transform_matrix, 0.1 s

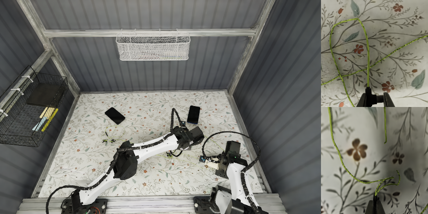R 168 -360 25, 29 -6 -96, 89 -34 29, 4. L 296 -164 49, 46 -4 -89, -12 -99 -2, 19. Camera -121 -57 882, 64 0 -77, -2 -100 -1
right matrix: 0.344 0.894 0.286 0.168 0.938 -0.340 -0.064 -0.360 0.040 0.290 -0.956 0.025; gripper: 0.004
left matrix: 0.883 -0.117 0.455 0.296 -0.113 -0.993 -0.036 -0.164 0.456 -0.019 -0.890 0.049; gripper: 0.019

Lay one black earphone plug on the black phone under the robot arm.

right matrix: 0.344 0.894 0.286 0.168 0.938 -0.340 -0.064 -0.360 0.040 0.291 -0.956 0.025; gripper: 0.000
left matrix: 0.864 -0.108 0.493 0.301 -0.096 -0.994 -0.049 -0.167 0.495 -0.005 -0.869 0.071; gripper: 0.016
